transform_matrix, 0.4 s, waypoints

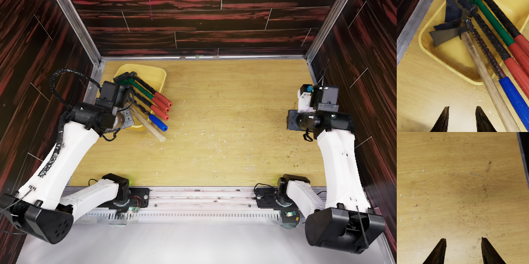R 236 -333 180, 56 -5 -83, -8 -100 0, 39. L 230 289 197, 53 19 -83, 36 -93 1, 31. Camera -169 -1 829, 48 2 -88, 0 -100 -2
right matrix: 0.823 -0.081 0.562 0.236 -0.066 -0.997 -0.046 -0.333 0.564 0.001 -0.826 0.180; gripper: 0.039
left matrix: 0.772 0.356 0.526 0.230 0.302 -0.934 0.190 0.289 0.559 0.012 -0.829 0.197; gripper: 0.031

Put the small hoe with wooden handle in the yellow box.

right matrix: 0.823 -0.079 0.563 0.236 -0.064 -0.997 -0.047 -0.333 0.565 0.002 -0.825 0.180; gripper: 0.041
left matrix: 0.773 0.353 0.527 0.230 0.288 -0.936 0.203 0.291 0.565 -0.005 -0.825 0.196; gripper: 0.030
